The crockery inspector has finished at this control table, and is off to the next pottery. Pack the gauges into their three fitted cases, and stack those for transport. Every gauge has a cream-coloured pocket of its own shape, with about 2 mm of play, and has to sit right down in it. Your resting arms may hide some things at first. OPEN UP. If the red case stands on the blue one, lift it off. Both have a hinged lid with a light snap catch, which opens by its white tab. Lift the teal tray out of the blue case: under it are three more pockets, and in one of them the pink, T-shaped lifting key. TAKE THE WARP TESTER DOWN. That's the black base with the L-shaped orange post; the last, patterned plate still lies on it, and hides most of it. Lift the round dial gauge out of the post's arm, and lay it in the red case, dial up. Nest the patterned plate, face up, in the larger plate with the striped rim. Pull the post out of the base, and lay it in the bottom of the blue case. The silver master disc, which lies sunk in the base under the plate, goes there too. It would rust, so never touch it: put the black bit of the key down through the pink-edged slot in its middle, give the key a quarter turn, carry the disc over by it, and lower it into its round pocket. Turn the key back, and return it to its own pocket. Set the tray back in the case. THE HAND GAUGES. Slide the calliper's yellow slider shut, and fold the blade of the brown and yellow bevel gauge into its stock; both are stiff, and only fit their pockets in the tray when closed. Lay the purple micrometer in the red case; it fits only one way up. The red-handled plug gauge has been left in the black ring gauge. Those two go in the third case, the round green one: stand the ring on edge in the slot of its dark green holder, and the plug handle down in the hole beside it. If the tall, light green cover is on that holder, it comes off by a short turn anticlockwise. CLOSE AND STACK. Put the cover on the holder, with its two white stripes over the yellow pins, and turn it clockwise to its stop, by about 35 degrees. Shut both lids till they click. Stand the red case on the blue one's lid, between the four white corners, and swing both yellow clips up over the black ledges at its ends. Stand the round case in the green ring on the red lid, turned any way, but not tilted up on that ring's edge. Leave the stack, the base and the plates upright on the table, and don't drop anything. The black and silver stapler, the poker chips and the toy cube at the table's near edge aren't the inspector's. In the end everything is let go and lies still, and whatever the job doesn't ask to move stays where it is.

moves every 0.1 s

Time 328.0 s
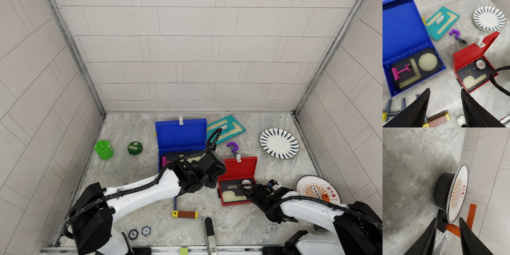C549 R612707325579551534547414520039 L518682349527576559592499460057

hold
hold
hold
hold
R503503503500497501500
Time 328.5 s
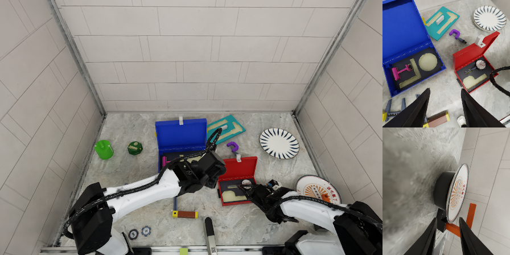C549 R612706325579551534546414521039 L518682349527576559592499460057

R507506505499494500500
R509507504500495500500
R507506504501496500500
R504504508502497501500
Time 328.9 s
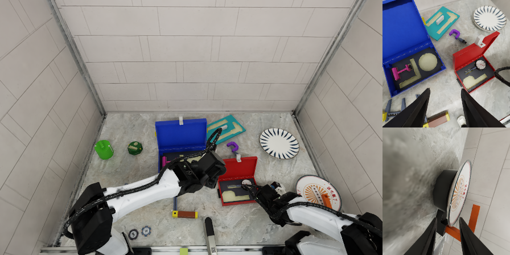C549 R615708324579551535546414523039 L518682349527576559592499460057

R504504509502497501500
R504504510503497501500
R504504510502497501500
R504504509
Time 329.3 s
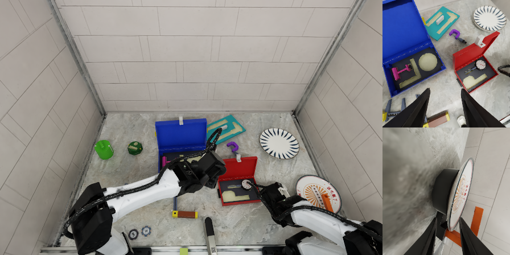C549 R618710324579552534546414523039 L518682349527576559592499460057

R504504507502499501500
R502503506
R500502506
R498502506502498501500
